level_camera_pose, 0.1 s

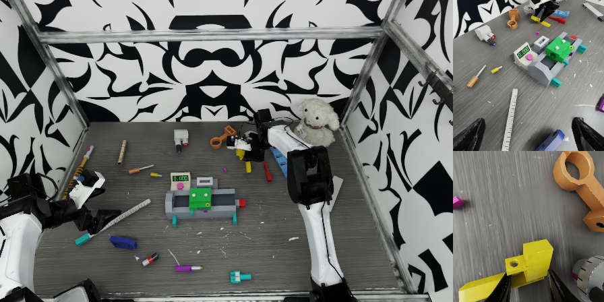R 79 832 675, -36 89 29, 11 -27 96, 37. L -332 669 373, 60 57 56, 68 1 -73, 90. Camera 861, 0 77 64, 100 0 0
R520708419464589529511473596037 L417667343560557556568501427090

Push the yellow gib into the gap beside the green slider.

R517708420463588530510472595036 L417667343560557556568500427090
